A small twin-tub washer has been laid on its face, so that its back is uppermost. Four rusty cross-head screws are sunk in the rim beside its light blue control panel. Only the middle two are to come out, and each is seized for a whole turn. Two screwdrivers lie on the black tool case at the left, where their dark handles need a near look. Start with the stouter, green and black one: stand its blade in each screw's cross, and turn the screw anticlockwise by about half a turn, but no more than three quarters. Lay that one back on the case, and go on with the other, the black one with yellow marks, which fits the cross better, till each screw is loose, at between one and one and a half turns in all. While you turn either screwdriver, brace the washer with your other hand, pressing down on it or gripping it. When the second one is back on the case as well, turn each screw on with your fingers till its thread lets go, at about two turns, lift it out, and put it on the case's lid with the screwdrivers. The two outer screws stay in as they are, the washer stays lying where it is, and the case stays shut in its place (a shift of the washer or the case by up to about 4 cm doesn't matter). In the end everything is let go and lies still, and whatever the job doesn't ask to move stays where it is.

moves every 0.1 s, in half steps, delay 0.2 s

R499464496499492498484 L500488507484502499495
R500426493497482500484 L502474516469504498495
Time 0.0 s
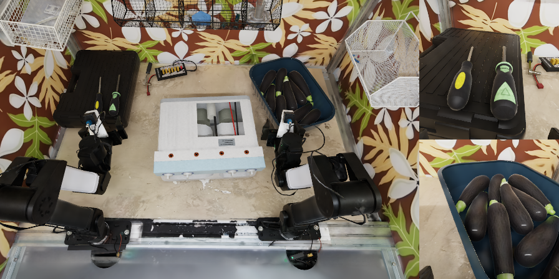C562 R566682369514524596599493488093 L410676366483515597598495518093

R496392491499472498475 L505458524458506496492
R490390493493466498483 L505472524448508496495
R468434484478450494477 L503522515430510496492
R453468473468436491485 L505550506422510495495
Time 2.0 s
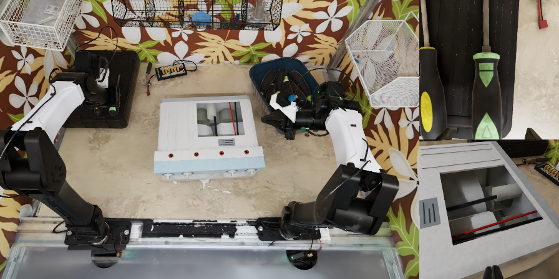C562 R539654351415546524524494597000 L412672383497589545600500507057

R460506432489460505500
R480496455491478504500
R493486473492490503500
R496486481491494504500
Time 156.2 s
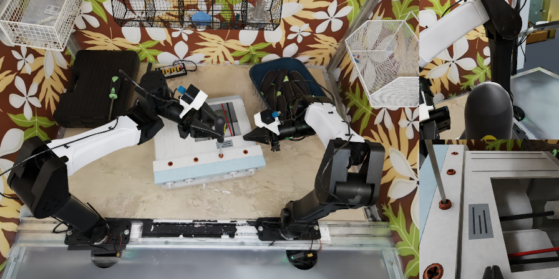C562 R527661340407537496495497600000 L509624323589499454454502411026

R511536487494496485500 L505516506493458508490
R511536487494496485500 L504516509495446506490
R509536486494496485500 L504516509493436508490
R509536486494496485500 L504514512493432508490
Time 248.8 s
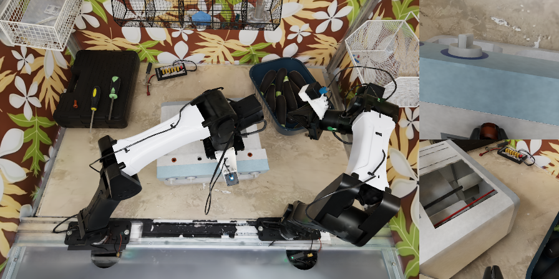C562 R559645351428550548555501583000 L512660325513599506405514473013

L502498499474316485490
L504498499474310485490
L504498499473304483490
L503498500471298484490
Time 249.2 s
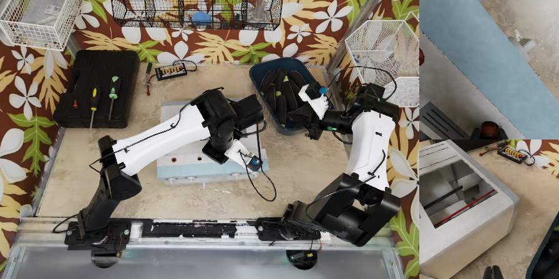C562 R559645351428550548555501583000 L512660325512599507450512414013

L503498500470294482490
L504498502470288482490
L504498502470284482490
L502498503470280482504
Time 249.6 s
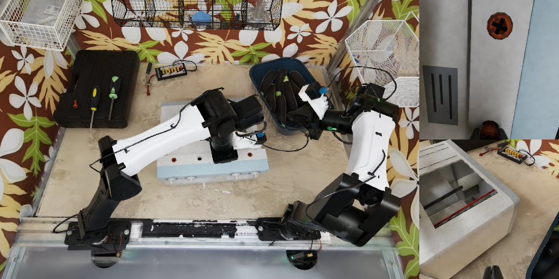C562 R559645351428550548555501583000 L512660324512599506526503403013

L504498505470276482500
L504498505469272481500
L501496504469268481490
L501498504467262482490
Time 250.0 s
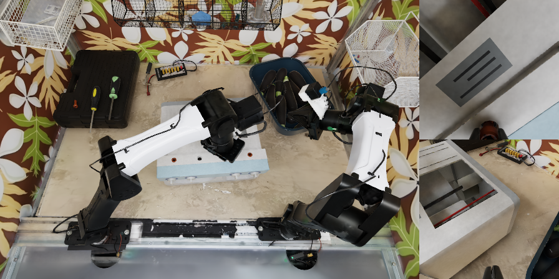C562 R559645351428550548555501583000 L512660324512599506587492451013

L501498504466256480504
L499498506471300484500
L499498506478342487490
L499498506486386491514
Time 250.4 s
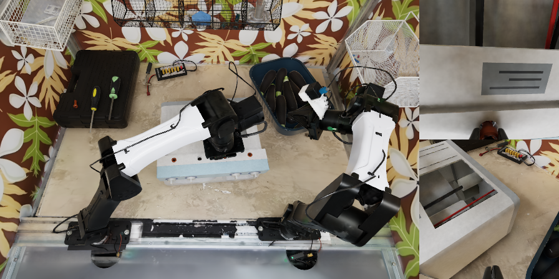C562 R559645351428550548555501583000 L513660324513599506596486525013

L498498507491428494506
L498498507495458496500
L500498503498476497500
L501498502499486498500
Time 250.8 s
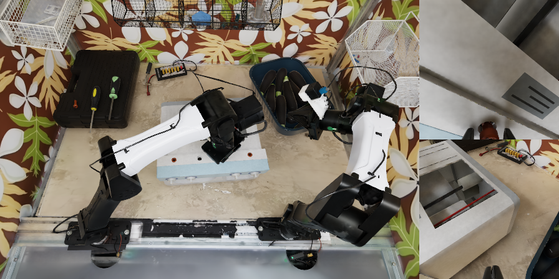C562 R559645351428550548555501583000 L513660324513599506571486569021

L500496500500490497500
L500496500500494497500
L500496500500498497489
L500494500502500499489
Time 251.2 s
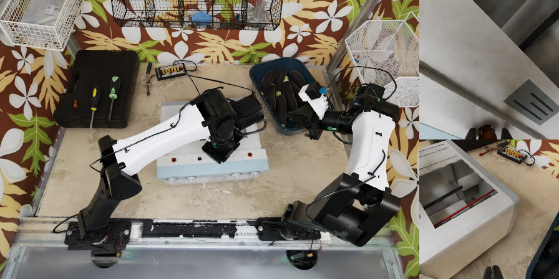C562 R559645351428550548555501583000 L513660324513599506565487575019

L500494500502500499494
L500494500502500499495
L500494500502502499495
L500490500502502496490
L499486498
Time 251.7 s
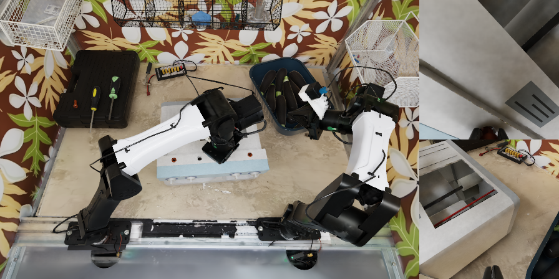C562 R559645351428550548555501583000 L512660324513599506564487576014

L497482500504502495490
L496476498504502492490
L496478498504502492490
L499478498504502492490
